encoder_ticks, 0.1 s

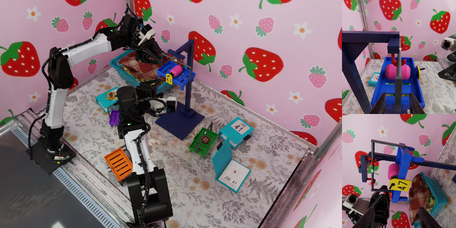R joints 56 79 63 9 47 85, 331 -34 345, 98 15 -9, -6 -19 -98, 59. L joints -11 117 116 -28 76 28, 445 62 361, 3 -99 -11, -100 -4 1, 31. Camera -173 -534 1025, 49 43 -76, 65 -76 -1
2690,2951,2764,2151,2585,3011,59,1925,3376,3367,1726,2916,2363,31

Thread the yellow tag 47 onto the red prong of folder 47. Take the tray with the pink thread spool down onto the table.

2727,3007,2750,2283,2691,3058,60,1925,3376,3367,1726,2916,2363,30
